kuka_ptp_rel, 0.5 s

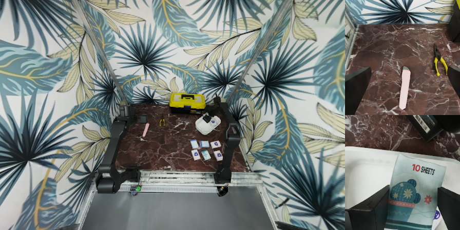R joints -2 125 113 -60 -11 -47, 495 -291 111, 30 17 -94, 71 -70 10, 46. L joints 0 70 74 -44 1 0, 354 302 285, 76 -2 -64, -1 -100 2, 86. Camera -95 40 891, 61 0 -79, 2 -100 1

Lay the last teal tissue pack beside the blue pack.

R: PTP_REL {A1 0.09, A2 0.81, A3 7.54, A4 -6.75, A5 0.03, A6 0.09}
R: GRIP(42.1)
